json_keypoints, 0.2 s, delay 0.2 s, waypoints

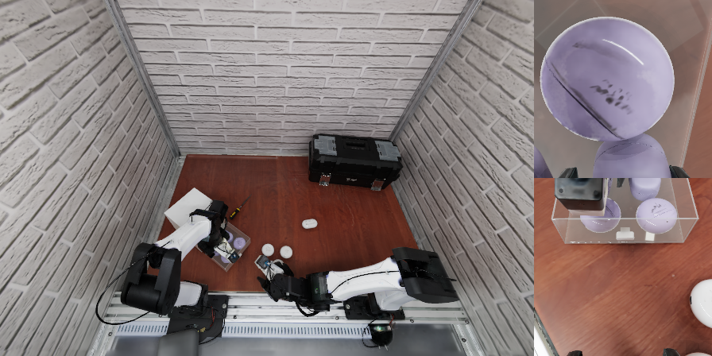R 91 77 80, 47 61 -63, 80 -60 1, 43. L 200 273 29, 2 7 -100, -80 60 3, 50. Camera -121 81 877, 63 -1 -78, 0 -100 2
{"right": {"points": [34.0, 2.8, 156.2, 65.5, 95.7, 80.1, 116.0, 57.5, 80.7]}, "left": {"points": [198.4, 264.9, 148.4, 172.5, 294.3, 29.7, 228.4, 252.1, 27.7]}}

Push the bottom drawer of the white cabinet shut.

{"right": {"points": [34.7, 2.9, 156.0, 65.2, 95.8, 79.5, 116.0, 57.7, 79.9]}, "left": {"points": [189.8, 262.9, 185.6, 163.7, 292.1, 67.1, 218.8, 250.9, 64.8]}}
